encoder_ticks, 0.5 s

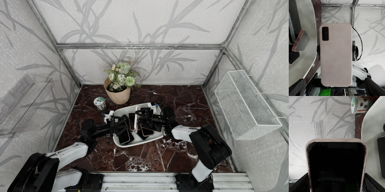R joints 29 99 41 55 -51 90, 309 11 190, 19 98 -4, -6 -3 -100, 75. L joints -16 75 19 53 53 -90, 262 87 192, 35 -93 -4, 5 -2 100, 88. Camera -60 -28 847, 62 0 -78, 0 -100 0
2374,3180,2511,2673,1470,3071,75,1864,2902,2260,2654,2652,1026,88

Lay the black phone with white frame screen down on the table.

2373,3177,2511,2695,1469,3070,56,1862,2902,2272,2664,2661,1028,88
